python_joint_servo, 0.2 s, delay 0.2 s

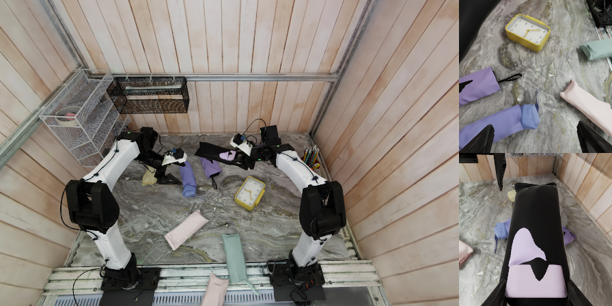R joints 13 100 80 -27 -47 -43, 405 -87 212, 28 82 -50, 95 -29 6, 52. L joints -8 107 98 -77 46 83, 340 136 195, -7 -72 -69, -100 6 4, 90. Camera -122 -52 880, 64 -2 -77, -2 -100 0
right.servo_j([0.229, 1.741, 1.397, -0.476, -0.817, -0.749])
right.gripper.move(0.052)
left.servo_j([-0.135, 1.871, 1.703, -1.345, 0.802, 1.452])
left.gripper.move(0.090)

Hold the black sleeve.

right.servo_j([0.161, 1.960, 1.365, -0.166, -0.648, -0.581])
right.gripper.move(0.011)
left.servo_j([-0.135, 1.854, 1.709, -1.361, 0.796, 1.451])
